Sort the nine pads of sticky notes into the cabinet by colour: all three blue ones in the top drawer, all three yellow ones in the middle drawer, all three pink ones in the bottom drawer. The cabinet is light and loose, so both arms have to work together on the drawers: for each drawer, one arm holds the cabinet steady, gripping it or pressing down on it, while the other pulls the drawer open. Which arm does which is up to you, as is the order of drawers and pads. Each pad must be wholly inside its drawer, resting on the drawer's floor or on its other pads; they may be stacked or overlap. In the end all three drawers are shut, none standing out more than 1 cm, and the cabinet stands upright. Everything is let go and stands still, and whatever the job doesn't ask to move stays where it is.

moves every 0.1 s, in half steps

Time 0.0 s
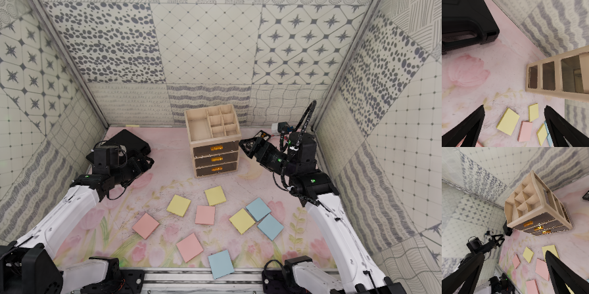C551 R524634360436534569560578517093 L429674367529567568577441525093

R492512507505504490500 L508482510502496510500
R484524515511508479500 L516466520503492518500
R479540536526520456500 L526428541508484538488
R478550555541530438500 L527396560515476552488
R474554567549534426500 L544374577523478555485
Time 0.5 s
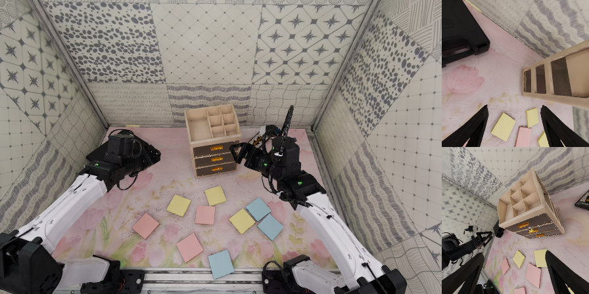C551 R517642363445539574574564521093 L438662374519567572585452522080

R475550569553536425500 L553372583525480555491
R468548563551532425500 L549388580525484548489
R464548556550528428500 L543404576523486545493
R458554548542520435500 L530430563519488544491
R457560540535516440500 L531444559516490541494
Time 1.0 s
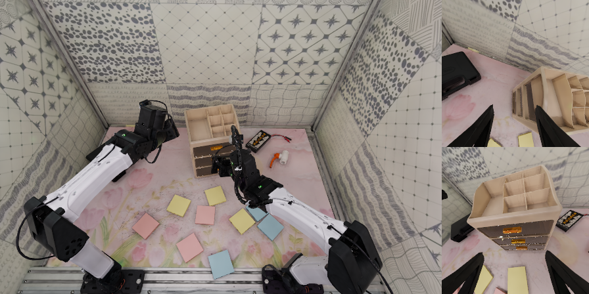C551 R505658371470540587595519524093 L454641390501556583594470519064

R468546529525512454500 L531462553511492541492
R475532520520508467500 L531474548508492540494
R492506514516508481500 L532486546506494538491
R499494509512506491500 L533492543503494537494
R502494506509504495500 L534500540502496533492
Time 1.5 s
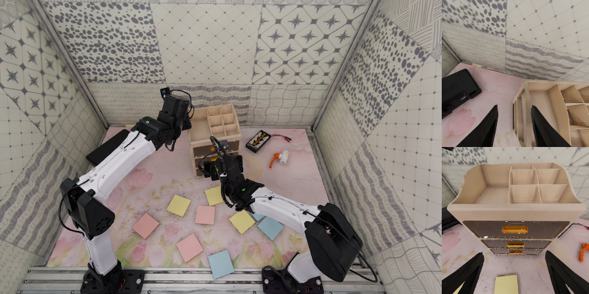C551 R501665374479537591598501522093 L463637401490550586597487518052

R501498502505502496500 L533504537501496532495
L532508533502496527493
L534508532502496523500
L520506520502496516500
L507504508500496513500
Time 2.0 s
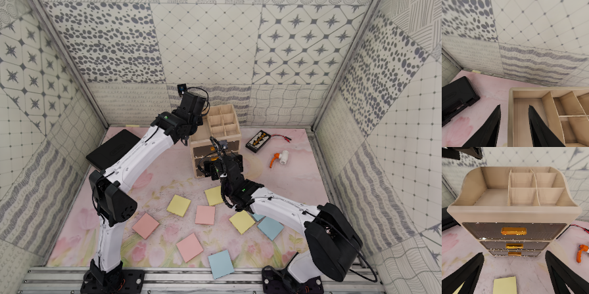C551 R501664374480536591598499521093 L471639407485548587598497518044

L496500500500496511500
L494494500501496508500
L496494501500498506500
L498498501500498506500
hold
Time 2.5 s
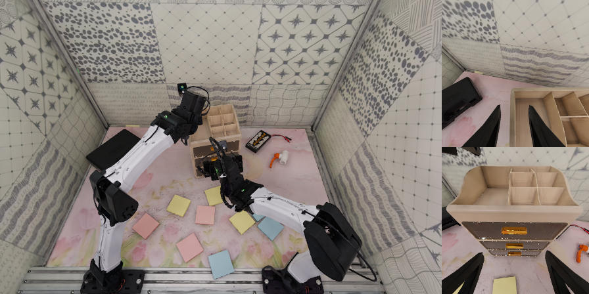C551 R501664374481536591598498521093 L470638407484547587598499519044

L500506500
L502506499
hold
hold
hold
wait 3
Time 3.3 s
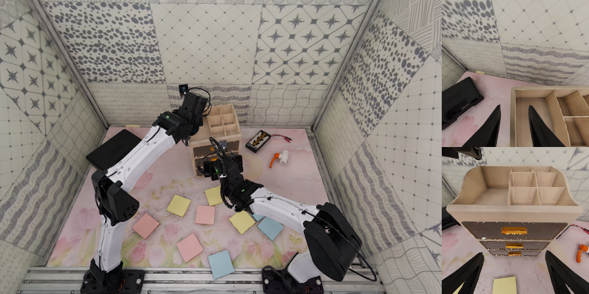C551 R501664374481536591598498521093 L470639407482547586598502519044

R492500518500498500482 L500516511499500496500
R486500537500496500482 L500536522498500494500
R485498551500498500487 L495552527493500494500
R483480558 L495568532492500495500
R491468550507500506500 L492560529492500496500
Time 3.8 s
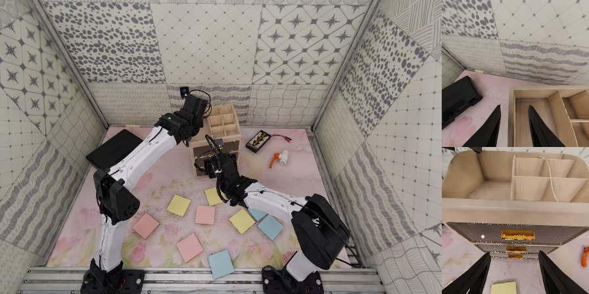C551 R499669379481539590597496522073 L470644409482549585598503520044

R493466539507500506500 L494548524494500496500
R497472525507498506500 L500530517496500495500
R498472518504498505500 L502520512498500494500
R499474515504498505500 L502516510498500494500
R499474513504500505500 L501510508500500494500
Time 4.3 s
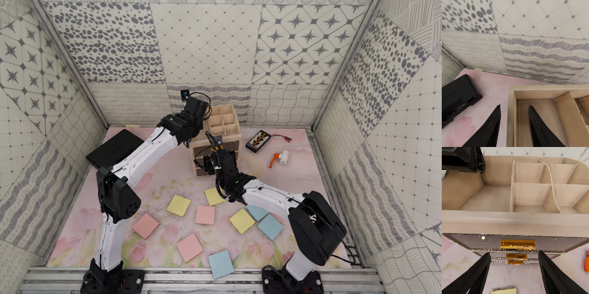C551 R498668381481538590597497522073 L470648411481551584598504520044

R500474513504500505500 L501508508500500494500
R500474513504500505500 L499508509500500494500
R500480511 L499508509500500494500
R500488506 L498508507
R499496503 L500506504
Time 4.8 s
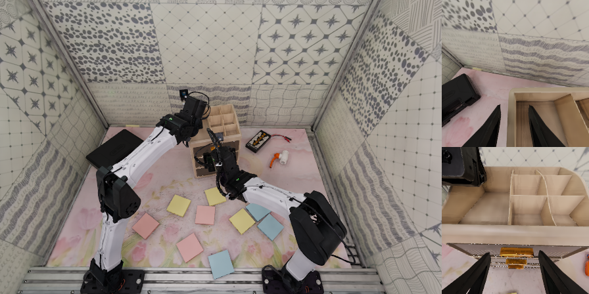C551 R498665383480536591598499522073 L469649412482551584598501520044

L503506501
L502506499
L502506499
L499506498
L499504498
